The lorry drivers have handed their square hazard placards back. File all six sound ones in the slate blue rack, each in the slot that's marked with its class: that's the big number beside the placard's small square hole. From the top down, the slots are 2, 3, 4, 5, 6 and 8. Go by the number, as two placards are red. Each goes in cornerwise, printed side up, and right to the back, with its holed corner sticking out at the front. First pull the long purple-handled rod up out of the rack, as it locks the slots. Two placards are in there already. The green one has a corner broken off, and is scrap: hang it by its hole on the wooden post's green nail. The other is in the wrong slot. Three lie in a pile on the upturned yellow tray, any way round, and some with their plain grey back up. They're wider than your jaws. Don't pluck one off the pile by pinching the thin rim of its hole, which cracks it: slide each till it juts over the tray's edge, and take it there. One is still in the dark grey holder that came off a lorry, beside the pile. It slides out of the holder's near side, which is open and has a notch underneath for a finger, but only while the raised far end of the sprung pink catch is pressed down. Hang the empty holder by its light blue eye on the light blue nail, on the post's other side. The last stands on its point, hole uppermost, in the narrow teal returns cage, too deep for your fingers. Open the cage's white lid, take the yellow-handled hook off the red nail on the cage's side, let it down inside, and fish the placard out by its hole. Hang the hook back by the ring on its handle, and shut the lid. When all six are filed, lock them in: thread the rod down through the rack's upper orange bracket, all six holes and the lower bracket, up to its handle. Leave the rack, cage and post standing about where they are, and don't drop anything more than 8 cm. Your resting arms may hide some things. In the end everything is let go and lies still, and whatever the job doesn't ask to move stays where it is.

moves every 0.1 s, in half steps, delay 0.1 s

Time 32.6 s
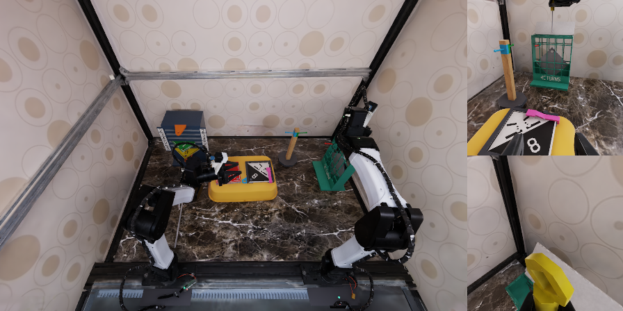C551 R623630393569533564568500427014 L503665370597500523523500403044

hold
R501512504504500499490
R502526506507502496490
R500548508508502498490
R499554511508500498490
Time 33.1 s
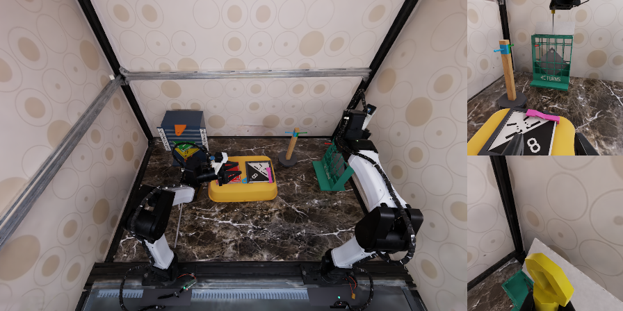C551 R624636392570534563567499426014 L503665370597500523523500403044

R495542512508500498490
R492528510510500499490
R490508511512500499490
R488504509512498499490
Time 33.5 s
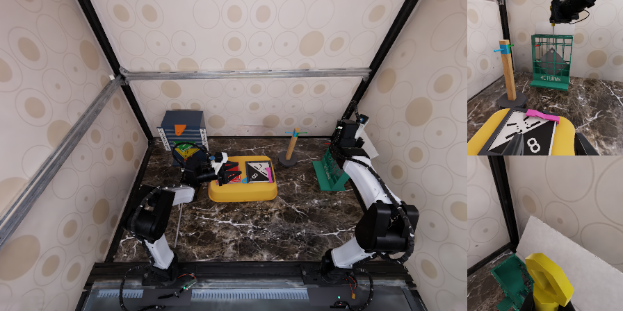C551 R624645392570535562567497426014 L503665370597500523523500403044

R488506509512498499490
R488510509510498499490
R489514511510498499490
R489516511510498499490
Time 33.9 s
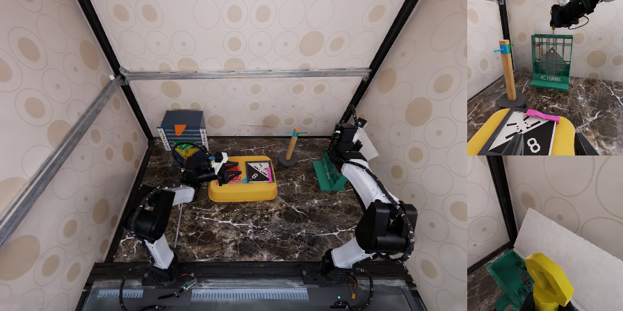C551 R624648392571534562566498425014 L503665370597500523523500403044

R489522511508498500490
R489526511506498500490
R487526514
R488524516
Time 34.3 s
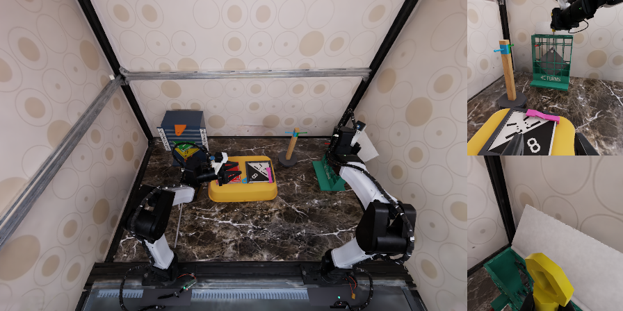C551 R624650391572531562565499424014 L503665370597500523523500403044

R488524518499494502490
R488526518499492502490
R488524518499492502490
R486524518499492504490
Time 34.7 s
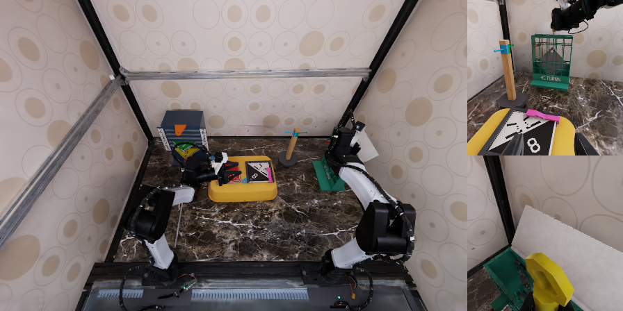C551 R623650391573530562565499424014 L503665370597500523523500403044

R488524518497494505490
R490524515499494504490
R491522515499494504490
R493522514497494505490
R493522514497494505490
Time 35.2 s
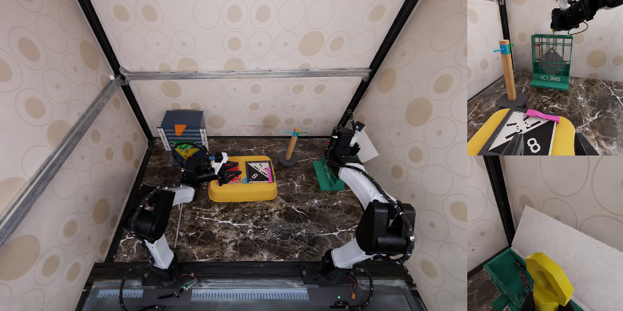C551 R623650391573529562565499424014 L503665370597500523523500403044

R491522513497494505490
R491522513497494505490
R491522513497494505490
R493522512497494505490
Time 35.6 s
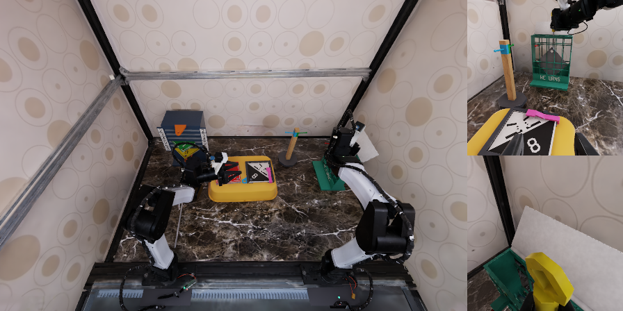C551 R624650392573529562565499424014 L503665370597500523523500403044

R493522512497494505490
R492522510495494505490
R490522511495494505490
R490516511496494507490
R493510512494494510490
R491504513495494512490
R489496513497492511490
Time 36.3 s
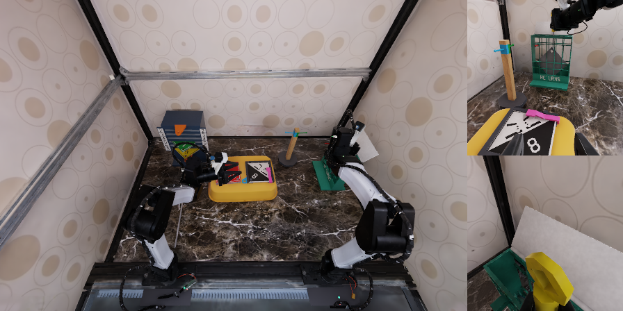C551 R624649392573530561564499424014 L503665370597500523523500403044

R487502512501492510490
R489508511502492508490
R489514511502492508490
R490522511500494508490
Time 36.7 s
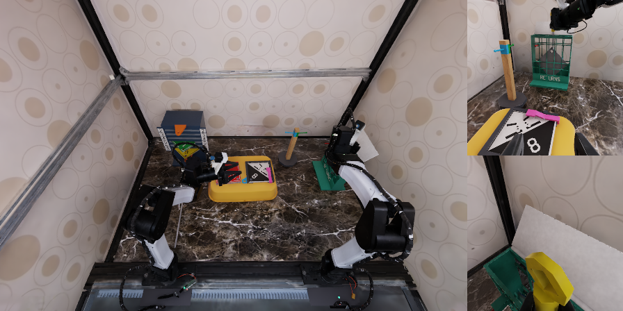C551 R624649392573531561565499424014 L503665370597500523523500403044

R489522511500492508490
R489522511500492508490
R488522509500492508490
R488522509500492508490
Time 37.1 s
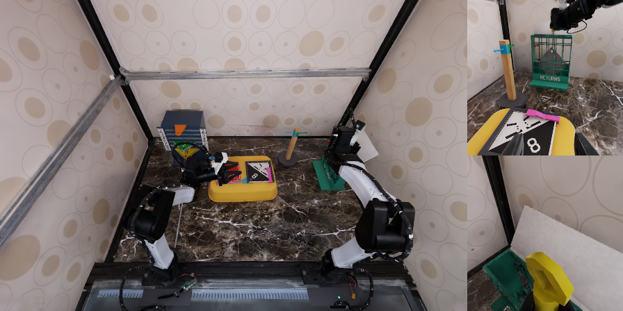C551 R624649392573530561564499423014 L503665370597500523523500403044

R488522509498492509490
R486522510498492509490
R486522510498492509490
R486522510498492509490
R488522509498492507490
R488522509498492507490
R488522509498492507490
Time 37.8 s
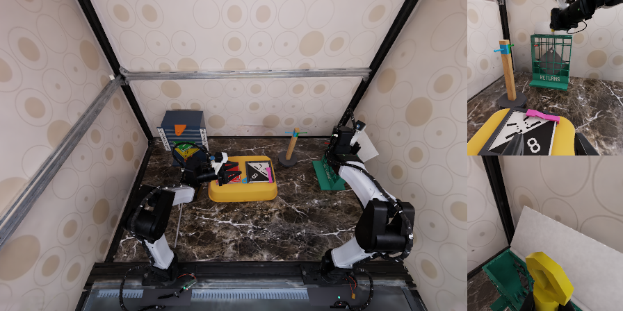C551 R624649392573530561564500423014 L503665370597500523523500403044

R486522510498492507490
R486522510498492507490
R486512508496492507490
R486504508494492508490
R486494508494492508490
R484482508496492507490
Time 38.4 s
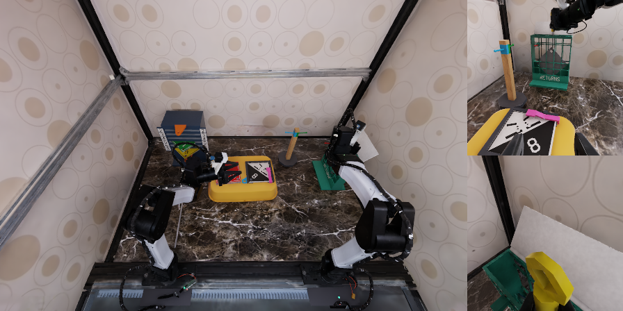C551 R624649392572531562565500424014 L503665370597500523523500403044

R484474508498494507490
R486464504
R489462499
R489468499506498498490
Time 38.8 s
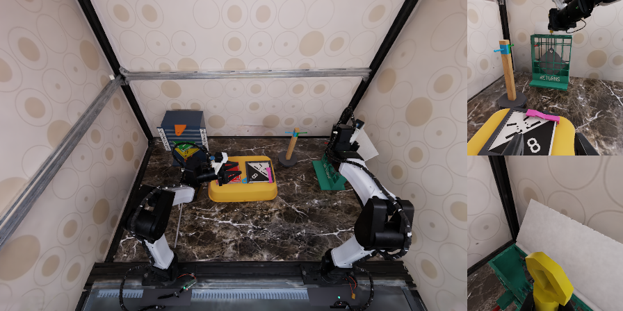C551 R623651394570536562566500425014 L503665370597500523523500403044

R489476499508498498490
R489482499508498498490
R489490499508498498490
R489492499506498498490
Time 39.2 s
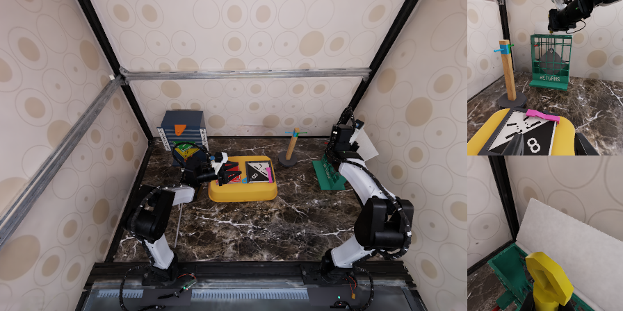C551 R623652394570535562566501425014 L503665370597500523523500403044

R491496496
R491498496
R491494496
R491490496
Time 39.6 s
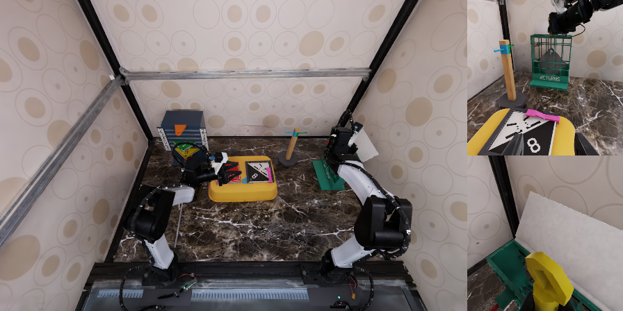C551 R623654394570534563566503425014 L503665370597500523523500403044

R490490494
R490490494
R490490494
R490490494
R490490494
R492490494
R492490494
R492490494
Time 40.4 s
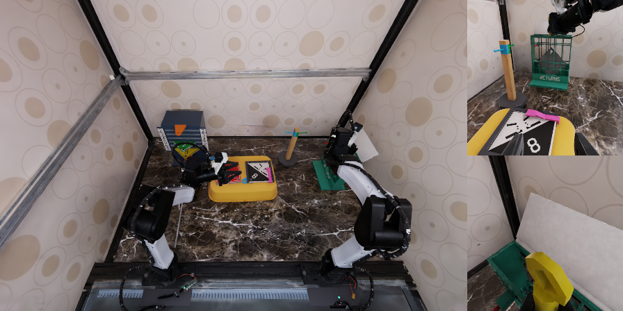C551 R623654394570533563566503425014 L503665370597500523523500403044

R493490496
R495492497
R498492499
R498492501
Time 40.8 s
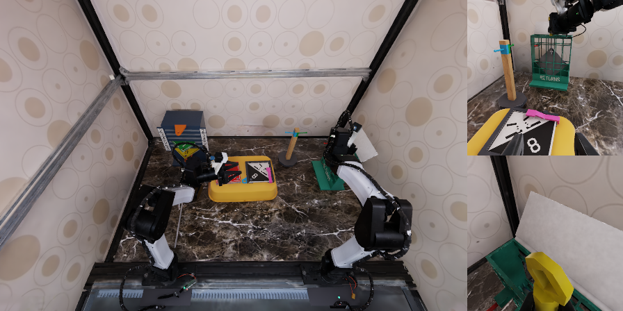C551 R622654394570534563567501426014 L503665370597500523523500403044

R501492502
R501492502
R501492502
R501492502
R501492502
R501492502
R501492502
R501492502
R505490503502500499490
R510488506503500497490
R516488506
R520486507503500495490
R520486507
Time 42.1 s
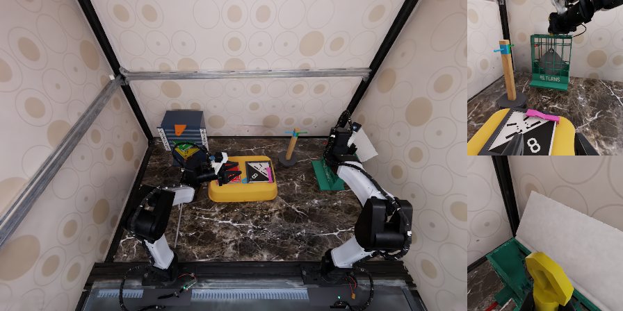C551 R622654394569534563568499426014 L503665370597500523523500403044

R520486505505502497490
R520486505505504497490
R520486505505504497490
R521486503506506498490
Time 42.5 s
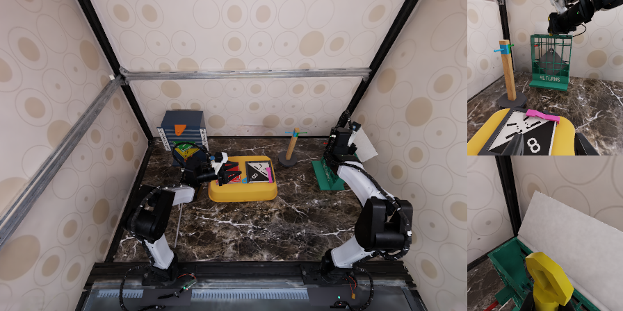C551 R622654394569534564569498427014 L503665370597500523523500403044

R521486503508506498490
R519488503506506498490
R517490502505506497490
R515494500501506498490
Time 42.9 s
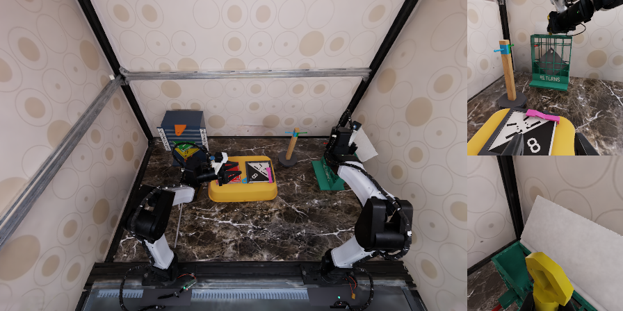C551 R622652395568532566570501428014 L503665370597500523523500403044

R512502497
R511506495498506499490
R509512496496504499490
R509512496496504499490
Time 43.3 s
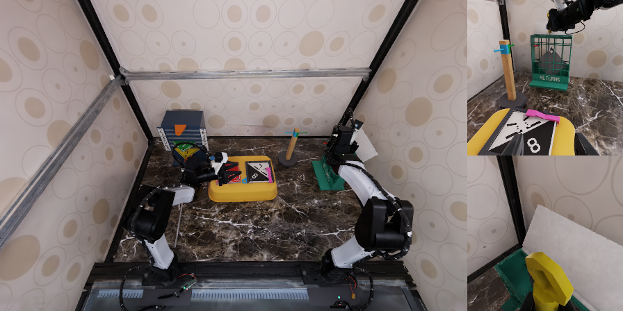C551 R622650395568531566569502428014 L503665370597500523523500403044

R505512497496504499490
R503512497
R501510498
R501508498
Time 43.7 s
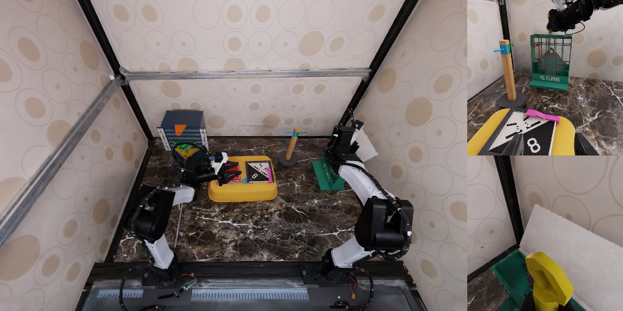C551 R623651395569531565569502427014 L503665370597500523523500403044

R501508498
R501506496
R501506496
R501504496
R501504496
R501504498
R501504498
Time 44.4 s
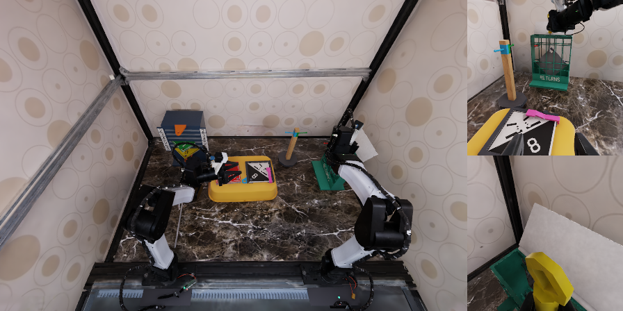C551 R623651395569532565568501427014 L503665370597500523523500403044

R501504498
R501504498
R501504498
R501504498
R501504498
R501506496
R502506493
R502508491
R501510489
R501506489
R499498496
R496494499
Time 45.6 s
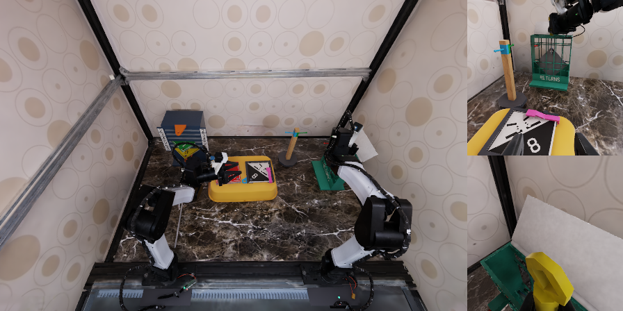C551 R624653394571532563566499425014 L503665370597500523523500403044

R496494499
R498494499
R498494499
R496494499
R496494501
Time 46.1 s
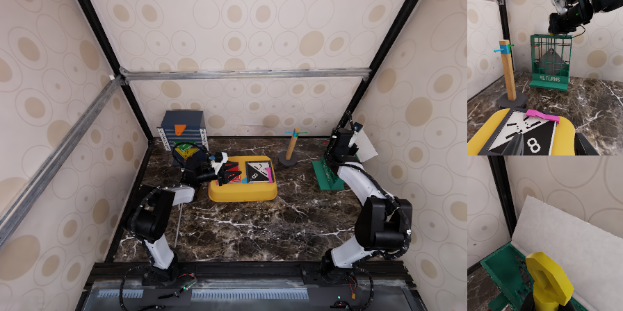C551 R624653394571532563567500425015 L503665370597500523523500403044

R496496501
R497496503
R497496503
R497496503
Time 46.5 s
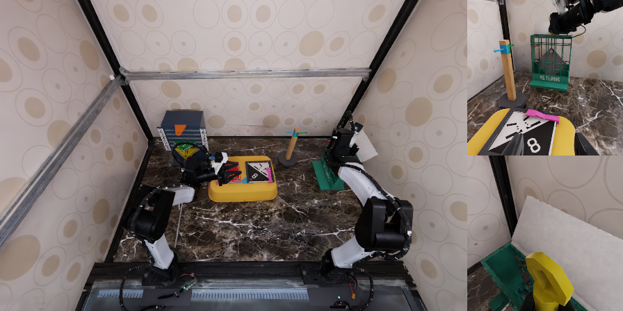C551 R624653394570532564567500426015 L503665370597500523523500403044

R499496502
R498496501
R498496501
R498496501
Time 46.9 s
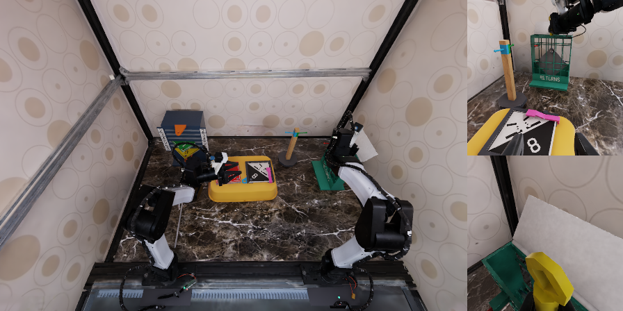C551 R623653394570532564568500426015 L503665370597500523523500403044

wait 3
R501500504
R505502505
R508502506
R512504505
R514502505
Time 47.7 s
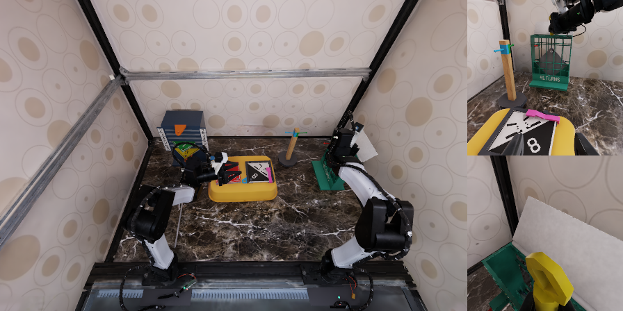C551 R624653393570532564568500426015 L503665370597500523523500403044

R516502506
R514502505
R510502506
R505502505
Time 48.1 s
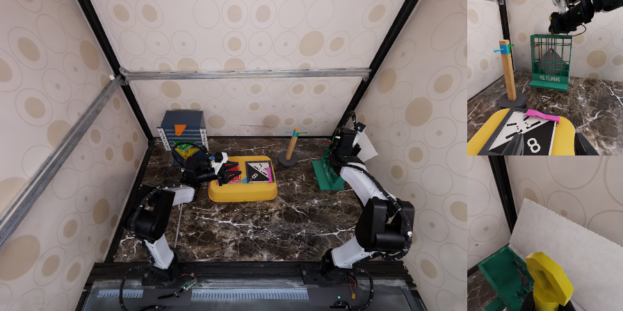C551 R625653394569532565568501427015 L503665370597500523523500403044

R505504505
R505496503
R505488503497500497490
R503480503
R502470501
R502460501
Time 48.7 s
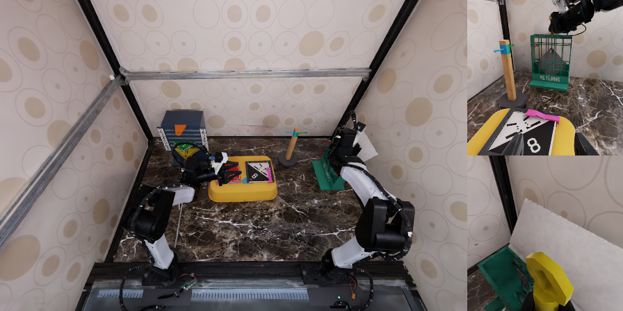C551 R625652394569533565569500427015 L503665370597500523523500403044

R500454500
R498444501
R498436501504502499490
R498448501
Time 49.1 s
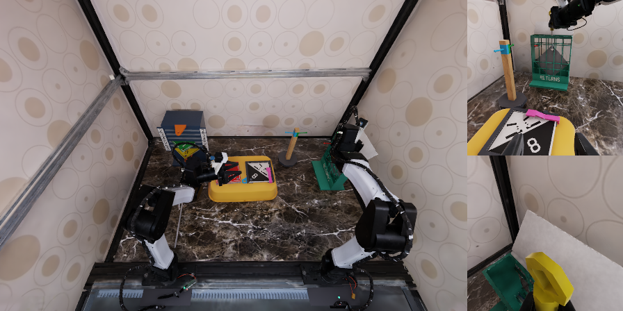C551 R625646394569533564569499427015 L503665370597500523523500403044

R498464501
R498482499
R498482499
R498478501
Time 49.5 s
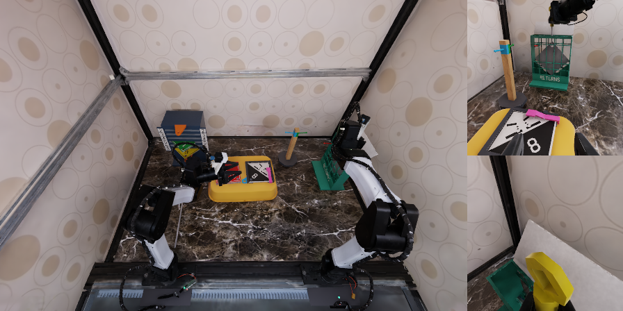C551 R625645394569534564569499427015 L503665370597500523523500403044

R500478500
R502478499506504498490
R502484499
R500490500
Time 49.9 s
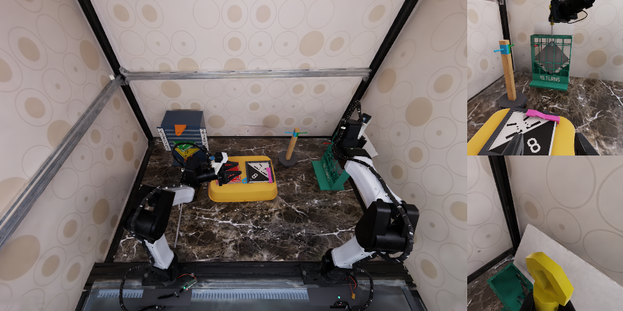C551 R626643394570532564568499426015 L503665370597500523523500403044

R498496501
hold
hold
hold
